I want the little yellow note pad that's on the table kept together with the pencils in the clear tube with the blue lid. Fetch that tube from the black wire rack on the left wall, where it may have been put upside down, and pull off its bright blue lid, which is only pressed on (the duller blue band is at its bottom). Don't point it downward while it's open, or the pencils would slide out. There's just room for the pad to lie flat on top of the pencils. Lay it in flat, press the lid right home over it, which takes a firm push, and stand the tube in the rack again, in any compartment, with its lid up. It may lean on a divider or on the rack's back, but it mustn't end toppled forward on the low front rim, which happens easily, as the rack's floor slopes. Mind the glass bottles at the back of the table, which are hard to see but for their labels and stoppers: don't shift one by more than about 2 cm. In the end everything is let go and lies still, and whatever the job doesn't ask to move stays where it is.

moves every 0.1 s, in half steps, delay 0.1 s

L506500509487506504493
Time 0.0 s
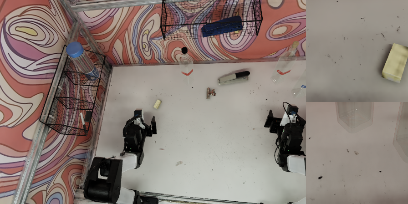C562 R590751345524537590596503473093 L441748356499544590599510496094

L512502521472512507493
L518498530462518509490
L520496531457522510493
L519510518449522510490
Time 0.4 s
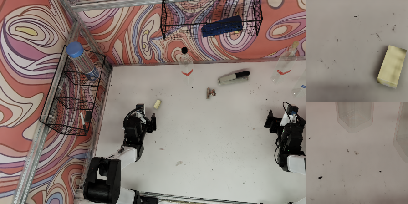C562 R590751345524537590596503473093 L443747361502552585599512490083

L517524507443522511493
L518534504440524513490
L516544499436524512493
L515542497436524512490
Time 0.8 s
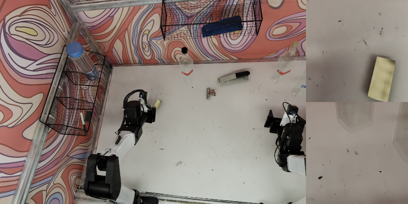C562 R590751345524537590596503473093 L446744368506566575597514480072

L515536497436524512493
L512530492441522511490
L511528486445520509493
L509528477452518507500
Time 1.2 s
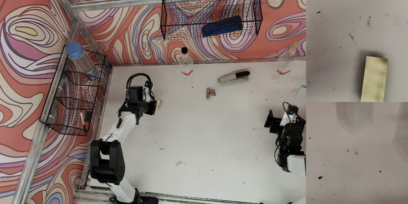C562 R590751345524537590596503473093 L449747373508582556593514467059

L506526471462512505500
L507522473467512504493
L508516481469512504493
L511510494469512504500
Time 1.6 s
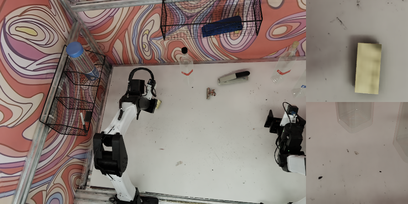C562 R590751345524537590596503473093 L450750373508591540590511458051

L511510496469512504500
L507512485473510503500
L507514475478508500500
L506514471482504498500
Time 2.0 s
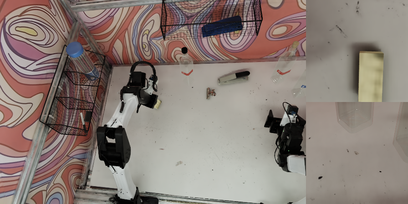C562 R590751345524537590596503473093 L450750376507595532588509454049

L507510477486504497500
L507508485490504498500
L506506489490502498500
L506504491492502498500
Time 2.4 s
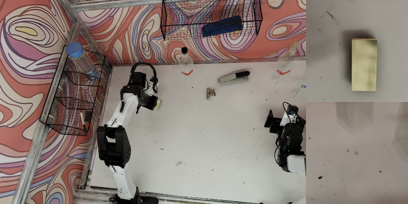C562 R590751345524537590596503473093 L450751374507596527588507453049

L505504495
L503502495
hold
hold
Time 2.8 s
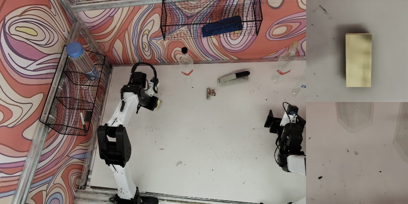C562 R590751345524537590596503473093 L451751372508597524588505452049

hold
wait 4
L509522518
L516540532
L521552539
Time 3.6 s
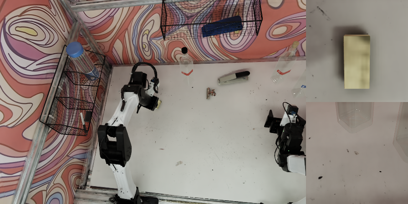C562 R590751345524537590596503473093 L451752373508597524588505452049

L518550534
L511536529
L505524527508496500500
L503518525508496500500
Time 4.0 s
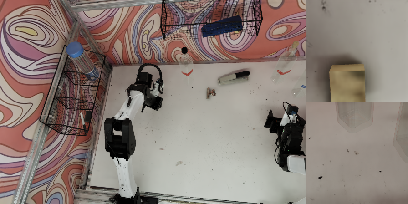C562 R590751345524537590596503473093 L455762376508597521586504450049

L502516521506496499500
L501518515504496499500
L500518510
L498518508
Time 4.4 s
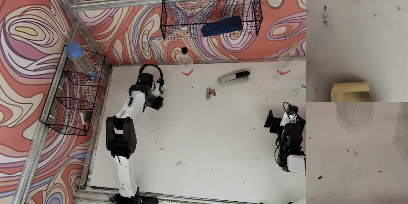C562 R590751345524537590596503473093 L455764378508597523586505450049

L499520506
L498522500
L497522495
L497518493
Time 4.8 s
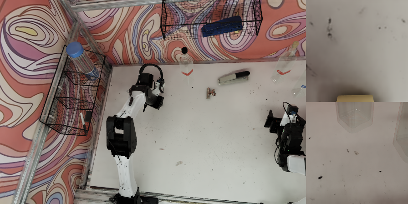C562 R590751345524537590596503473093 L455765380509596525586505450049

L497516493
L497516493
L497514493
L496508497
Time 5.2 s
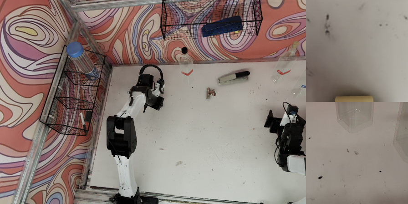C562 R590751345524537590596503473093 L455767379509596525587505451049

hold
hold
hold
hold
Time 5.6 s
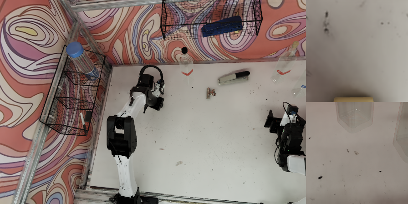C562 R590751345524537590596503473093 L455767379509597525587505451049

hold
L498500500500500502465
L498500500500500502465
L498500500500500502482
L498500500500500502493
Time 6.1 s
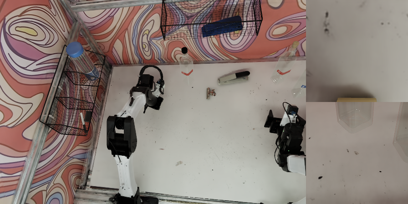C562 R590751345524537590596503473093 L455767379509596525587505451022

L498500500500500502493
L498500500500500500493
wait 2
L500476498
L500454498
L525446487500494500490
L551438482504488501490
L576442474506482499490
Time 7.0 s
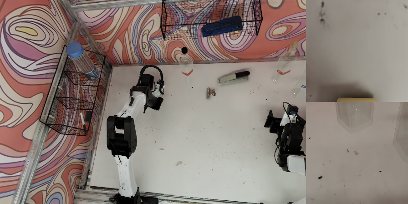C562 R590751345524537590596503473093 L456767378507597522588504453022

L590442469509478498490
L582448465509474498490
L573456470509472498490
L571460473509470498490
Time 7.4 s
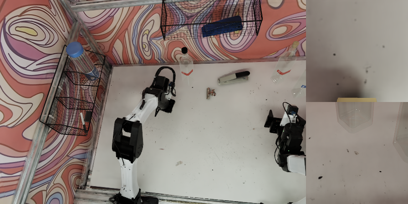C562 R590751345524537590596503473093 L471765371505598521591504458022

L570460477511470498490
L574458476513468498490
L575458474513468498490
L572458476511468498490
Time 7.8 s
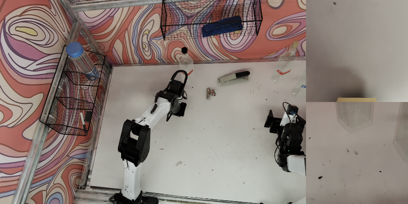C562 R590751345524537590596503473093 L483765365501598522595506468022

L572458476511468496490
L574458478511468496490
L573462480509468498490
L576468476506468499490
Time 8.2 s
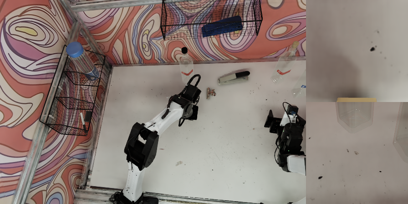C562 R590751345524537590596503473093 L496763360499597524598506480022

L568482475504470501490
L554494472502472502490
L535496478501476504490
L521502486501480504490
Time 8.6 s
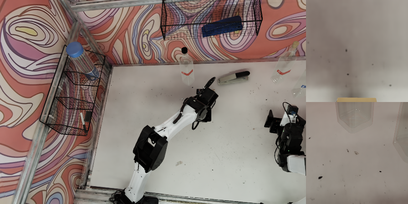C562 R590751345524537590596503473093 L509761356499597526599504490022

L513508494504482503490
L511512496504486503490
L508506500504490503490
L505504503504494503490
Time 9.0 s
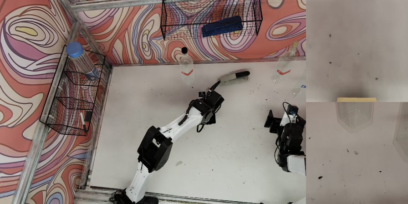C562 R590751345524537590596503473093 L511763354496597525600505497022

L503502507504496501490
L502504509
L502506509
L501512506
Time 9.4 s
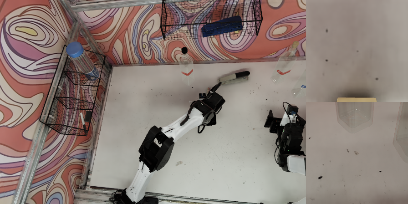C562 R590751345524537590596503473093 L512765353495597524600506499022

L499516506
L497512504
L497508504
L497502504
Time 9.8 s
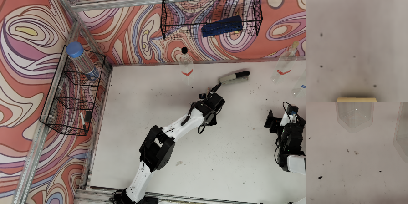C562 R590751345524537590596503473093 L512767353495597525600505499022

L497502504
L497500504
L498500502
L498502502
L498502502
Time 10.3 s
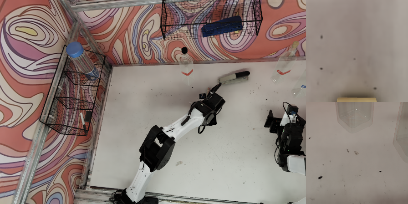C562 R590751345524537590596503473093 L512767354495597525600505499022

hold
hold
hold
hold
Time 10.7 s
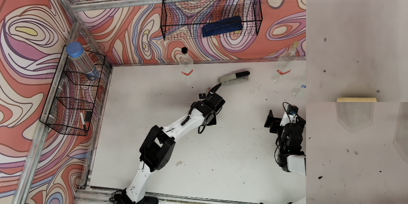C562 R590751345524537590596503473093 L512767354494596526600506500022

L500500498500500500517
L500500498500500500517
L500500500500500500513
hold
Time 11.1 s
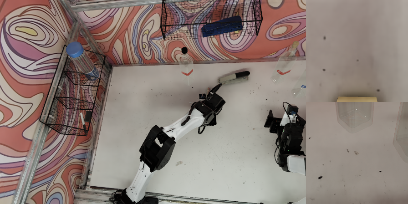C562 R590751345524537590596503473093 L512768354494596526600506499038

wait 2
L500472500
L500444500
L478414506509494504500
L459388512517490507500
L429366517528482512509
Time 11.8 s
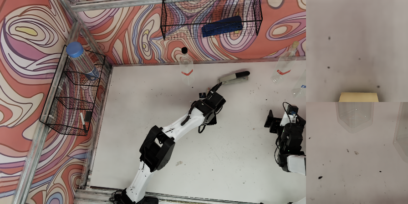C562 R590751345524537590596503473093 L511766354493596526600507500038

L408348520536478513508
L394346522542474516509
L383354526543470519505
L378364527543468521508
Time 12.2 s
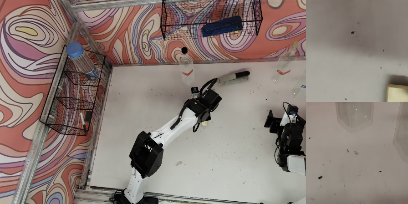C562 R590751345524537590596503473093 L500746356484590541599513510049

L377368524542468523505
L377366522542470523508
L378362521542470523506
L376358520542470523508
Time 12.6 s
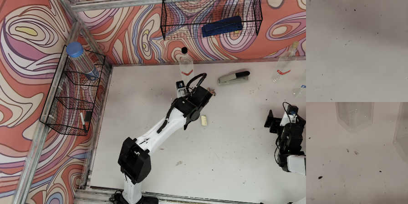C562 R590751345524537590596503473093 L485729361468578554594520527059

L376358518542470523505
L375360516542470523507
L375360512544470523505
L378358510544470525508
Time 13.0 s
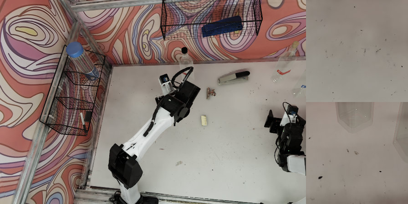C562 R590751345524537590596503473093 L468712365453563562587522544068

L380356511544472525505
L383356513544472523507
L383354513546472523505
L384352510546472523508
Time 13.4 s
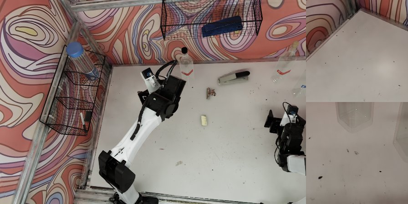C562 R590751345524537590596503473093 L451695368438545564577521560077

L386352508546472523506
L388350508546472523508
L389348506547472522505
L391346505549472522507
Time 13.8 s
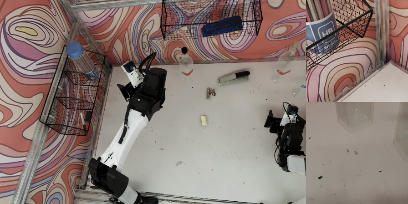C562 R590751345524537590596503473093 L436680371427527562568518571086

L423376499538480514505
L425372495540482514500
L451400490531490508500
L464422487524494505500
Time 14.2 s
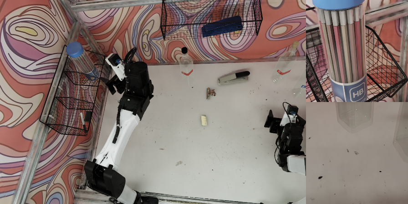C562 R590751345524537590596503473093 L422664374417508556556511582093

L479444484516496503500
L487456483512500500500
L487462483510500500500
L489466485508500500500
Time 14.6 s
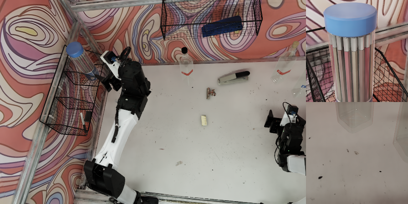C562 R590751345524537590596503473093 L420660374416504554554508584093

L489470485508500500500
L492476488506502499500
L495486495
hold
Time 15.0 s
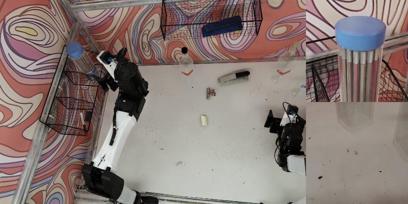C562 R590751345524537590596503473093 L418655371415502553553504584093

L501506504
L503508507
L505508507
L503506507
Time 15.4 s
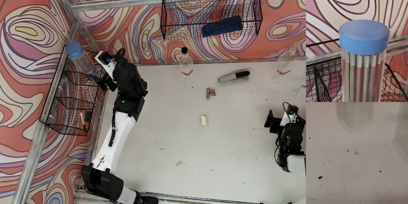C562 R590751345524537590596503473093 L418655371415502553553504585093

L503506505
L503506505
L501506504
L502506502
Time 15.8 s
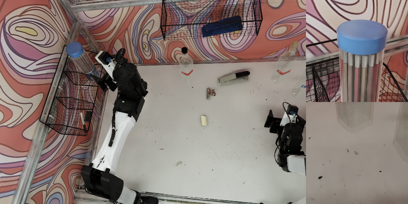C562 R590751345524537590596503473093 L418655371416502554554504584093

L502506502
L502506502
L502506502
L502506502
L502504502
L502504502
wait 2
L478510520502496502500
L456516538503492505500
L448518545505492507500
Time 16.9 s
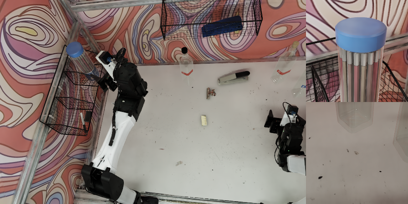C562 R590751345524537590596503473093 L418656372416502554554505584093

L443514550507492507500
L445506550509494508500
L451494543513494507500
L446486544515496507500
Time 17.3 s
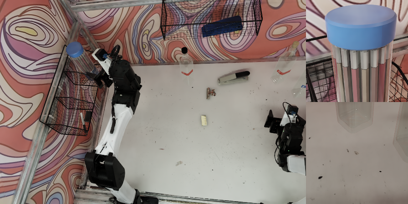C562 R590751345524537590596503473093 L407664381412500548547510588093

L447474542517496507500
L457464532517498505500
L458462528516500503500
L465462524514502503500
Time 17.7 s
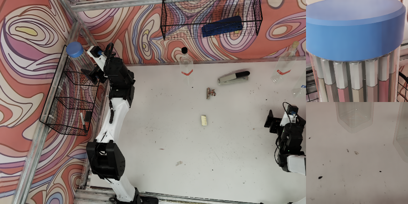C562 R590751345524537590596503473093 L398667388410497544544510589093

L465464524514502503500
L472470517512502502500
L478474516510502502500
L483472513510502502500
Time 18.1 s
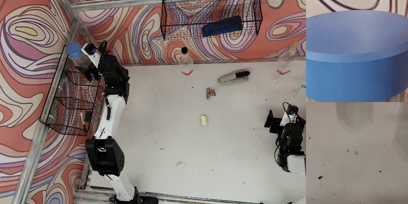C562 R590751345524537590596503473093 L393665390410495544543509590093

L484468511510502502500
L482472511508502502500
L482474511508502502500
L482476511506502501500
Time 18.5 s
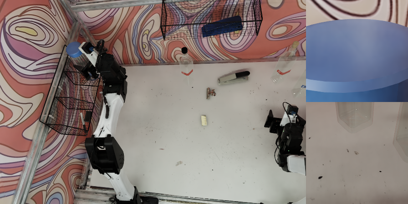C562 R590751345524537590596503473093 L390664392410494544543508590093

L484480511
L490480508
L495480505
L497480504506502499500
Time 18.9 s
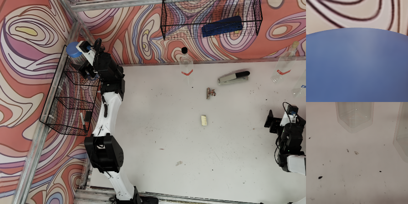C562 R590751345524537590596503473093 L388664394410494544543508590093

L498480502506502499500
L498480502506502499500
L498484500506502499500
L498490500
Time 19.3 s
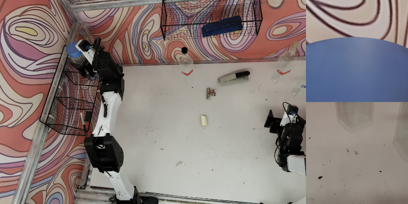C562 R590751345524537590596503473093 L388662394411494545544507589093

hold
hold
hold
hold
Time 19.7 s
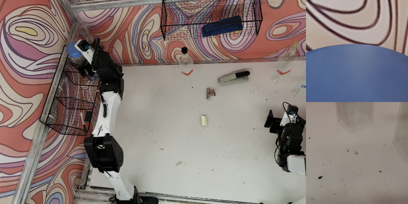C562 R590751345524537590596503473093 L388662394411493545545506589093

hold
L500500500500498500460
L500500500500498500460
L500500500500498500471
L500502500500500500486
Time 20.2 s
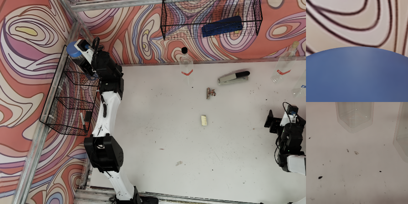C562 R590751345524537590596503473093 L388661394411493545545505589060

L500502500500500500486
L500502500500500500486
R494474487490496500500 L500492500
R489450471479492502500 L502482498
R486430467477490502500 L502476498
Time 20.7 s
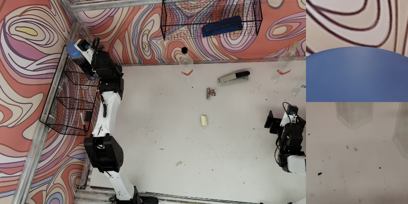C562 R590750344524539589596502473093 L388661394411493545545506589060

R485426464471488500500 L503468496
R482454456459488500500 L503460495
R482478447451488500500 L504454493
R478470438447486502500 L513414488508500502490
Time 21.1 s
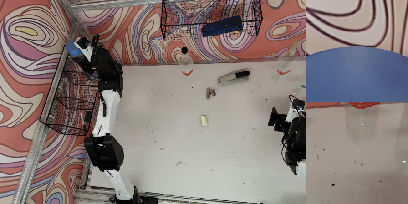C562 R588734341521542588597502476093 L388661395411495545545509589060

R471458429442484503500 L520378484508500502490
R464448424440482502500 L535362478508502500490
R458448416440480502500 L546366473504506499490
R452470413440480502500 L573416474497518495490
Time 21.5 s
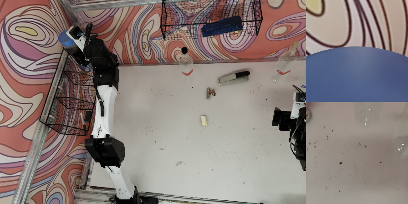C562 R586721334516558580598499481093 L388647395411493545544505590060

R450486413442480503500 L587466481489526494490
R457496420447484502500 L588504487483528495490
R459496429451484500500 L592500478489532494490
R458494435453484501500 L592478459500534492490
